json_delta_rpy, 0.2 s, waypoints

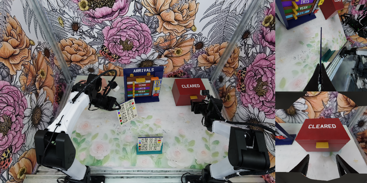R 425 -335 130, 91 6 -42, 6 -100 1, 70. L 311 143 226, 14 -69 -71, -50 -67 55, 3. Camera -140 58 887, 65 -2 -76, -1 -100 2

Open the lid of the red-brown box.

{"right": {"position": {"x": 20.0, "y": -0.1, "z": -10.0}, "rotation": {"roll": 0.2, "pitch": 0.2, "yaw": 0.2}, "grip": 0.65}, "left": {"position": {"x": -0.1, "y": 0.0, "z": -0.2}, "rotation": {"roll": -0.1, "pitch": -0.1, "yaw": -0.5}, "grip": 0.00}}
